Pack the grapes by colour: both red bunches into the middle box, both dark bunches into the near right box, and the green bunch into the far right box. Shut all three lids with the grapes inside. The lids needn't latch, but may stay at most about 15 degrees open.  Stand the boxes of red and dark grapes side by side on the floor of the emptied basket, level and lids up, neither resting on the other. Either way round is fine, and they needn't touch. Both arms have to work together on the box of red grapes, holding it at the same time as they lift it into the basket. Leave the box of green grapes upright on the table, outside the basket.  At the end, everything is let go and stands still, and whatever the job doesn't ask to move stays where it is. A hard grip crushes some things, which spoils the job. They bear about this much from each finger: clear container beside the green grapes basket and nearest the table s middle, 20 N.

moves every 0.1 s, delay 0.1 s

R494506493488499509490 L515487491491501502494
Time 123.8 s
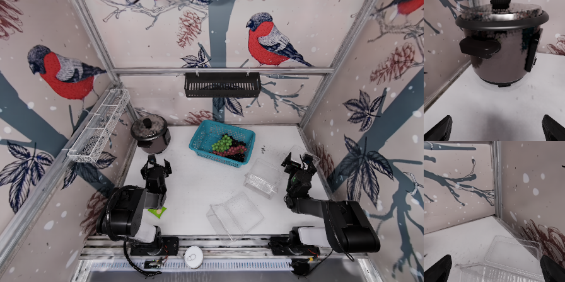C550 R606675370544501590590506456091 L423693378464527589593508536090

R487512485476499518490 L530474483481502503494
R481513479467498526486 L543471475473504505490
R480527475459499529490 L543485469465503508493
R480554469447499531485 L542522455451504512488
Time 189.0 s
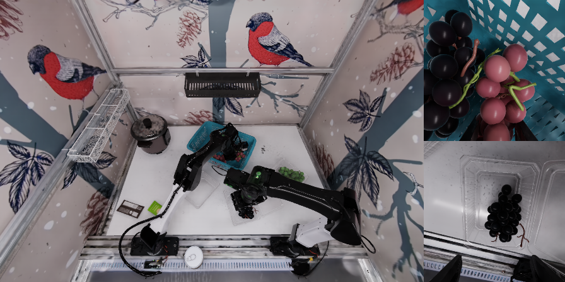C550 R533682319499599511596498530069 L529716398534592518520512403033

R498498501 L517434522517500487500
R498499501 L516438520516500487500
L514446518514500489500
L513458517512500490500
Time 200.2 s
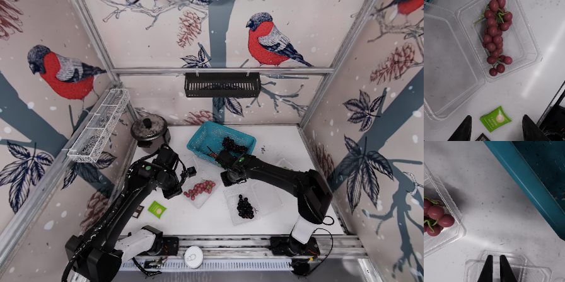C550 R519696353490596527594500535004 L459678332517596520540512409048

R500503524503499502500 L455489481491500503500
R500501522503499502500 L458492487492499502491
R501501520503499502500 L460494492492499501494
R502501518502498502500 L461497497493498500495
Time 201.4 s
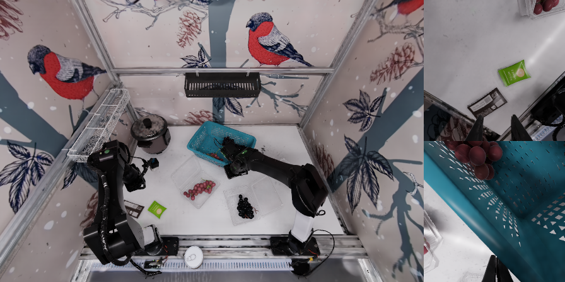C550 R524698363490595528593500536000 L423675334511599511557502418026

R509499522 L506495493498502499500
R505499517 L506495493
R500499512 L505496494
R494492502502499502514 L504497495
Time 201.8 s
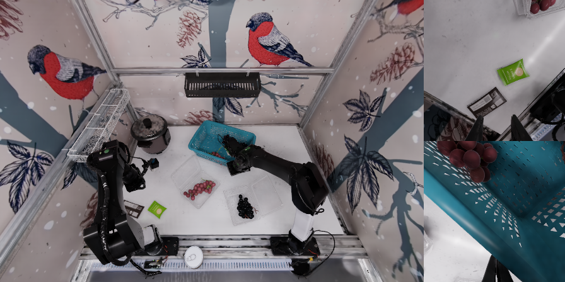C550 R528698367490595528594500535000 L423674333511599510557502418026

R491485496502499502505 L503498497
R491470496503494506508 L502498498
R493458497503489509505
R495458498503489510507
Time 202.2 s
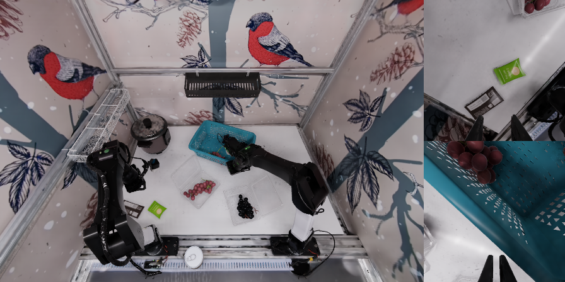C550 R526695367487595527592501539011 L424674332512599508556500417026

R495456506504486513512
R496460512503484514512
R494471522501481516518
R491478530501478518512
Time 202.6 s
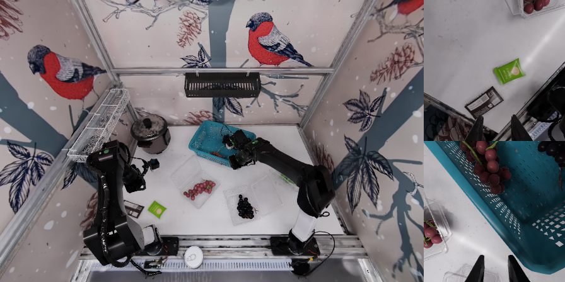C550 R526685370474593528587510548025 L424674332512599509556500417026

R487490536500475519518
R484503537498473519513
R485505521498479514507
R485501517499480514512
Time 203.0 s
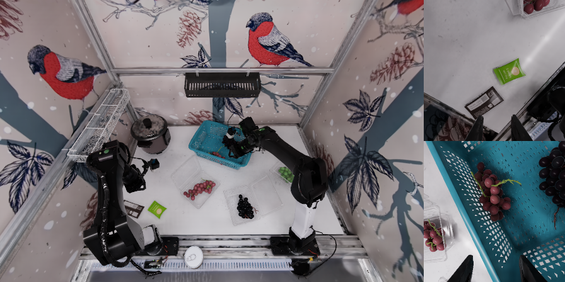C550 R526683384455587521575523562046 L424674332512599509556500417026

R486495515500481514512
R485492520501482515507
R491498513500487511500
R494501507498488509512
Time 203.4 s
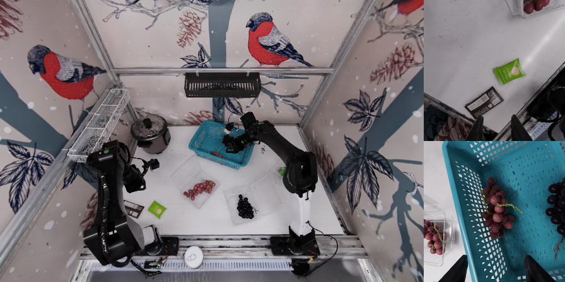C550 R523683392443581514562530573057 L424674332512599509556500417026

R492499505498489509512
R492498508499490509507
R494500506498491508500
R496501504498492507500
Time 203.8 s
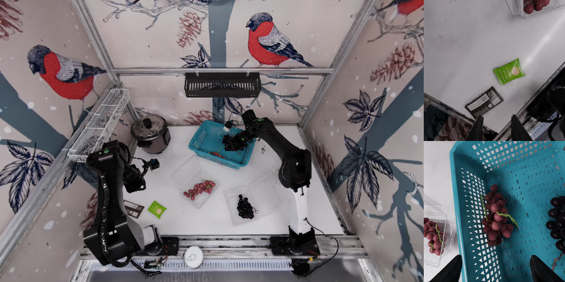C550 R522683396437577509553534578069 L424674332512599509556500417026

R496500504498493507500
R496500503498493507500
R496500504498493507500
R496501502498494506500
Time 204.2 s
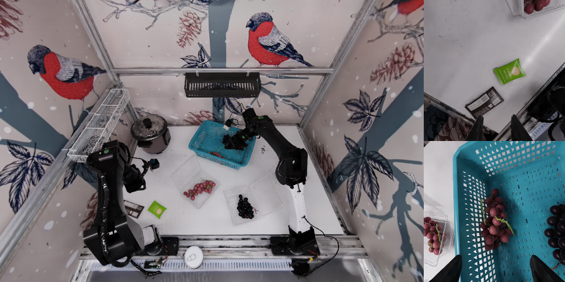C550 R521683399434575506548536580069 L424674332512599509556501417026

R497501498497496504500
R497501495497497503500
R497500496498498503500
R497500497498498504500
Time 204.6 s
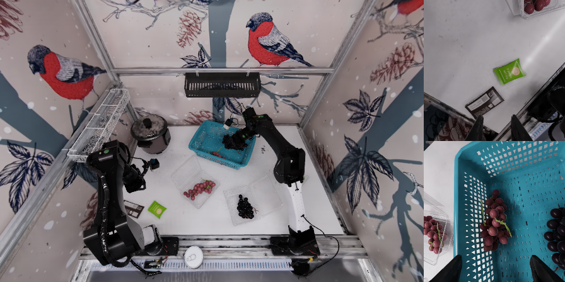C550 R521683400433574504545537581069 L424674332512599509556501417026

R497500498498498504500
R497501498498498503500
R499502499
hold
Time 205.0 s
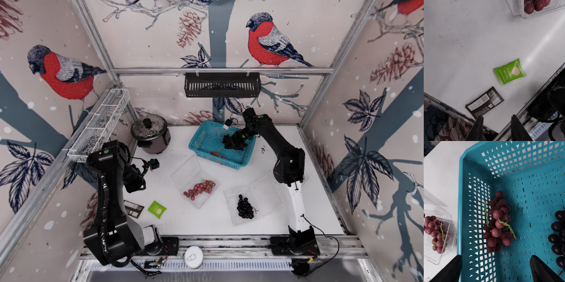C550 R520683399431572501543540581069 L424674332512599509556501417026

hold
hold
hold
hold
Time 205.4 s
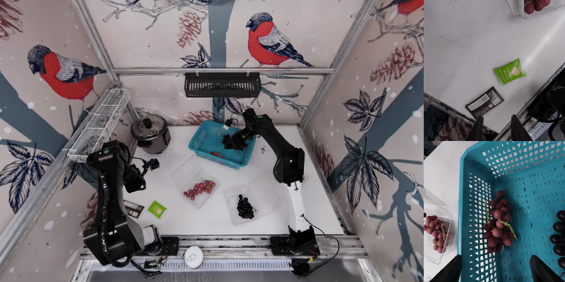C550 R520683399430572501542540581069 L424674332512599509556501417026

hold
R494513503494501502496
R489527505488502505500
R489531504486503505500
R487538501482503505495
R484534501482504506495
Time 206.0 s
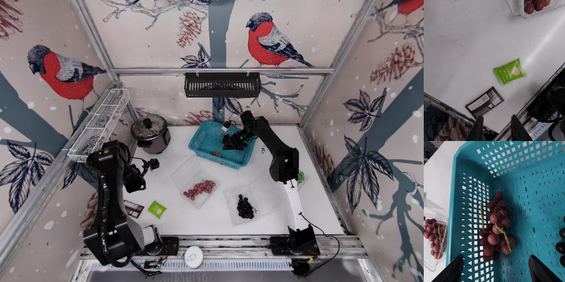C550 R518691401428569495541548577065 L424674332512599509556501417026

R485521501487503506500
R482521496488502504500
R479520494491502502500
R474520494494502501500
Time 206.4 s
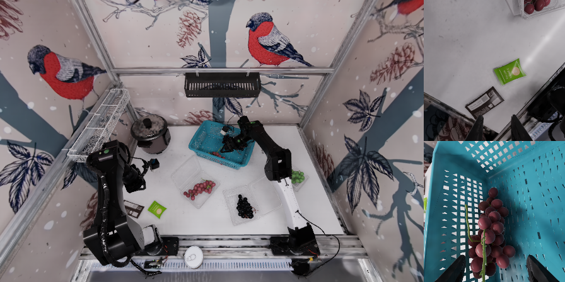C550 R515701402425565489541559569062 L424674332512599509556501417026

R472521492495501500500
R476518493496500500500
R480516496
R485515498
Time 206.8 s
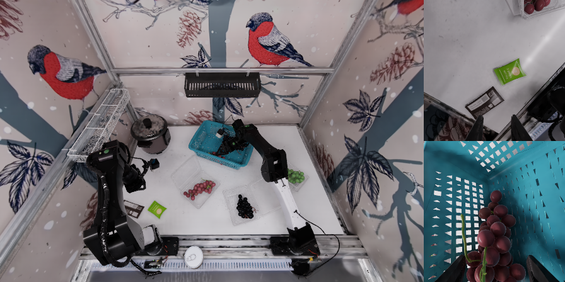C550 R508706400425564486541562567062 L424674332512599509556501417026

R486512500
R487509499
R488511497499501499495
R488513496499501499495
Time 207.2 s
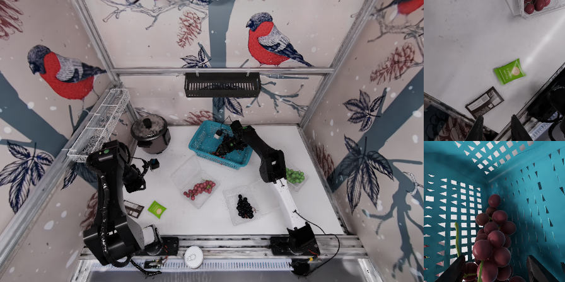C550 R506708401424564487541562567061 L424674332512599509556501417026

R488513496
R488511496
R488508498
R490508498
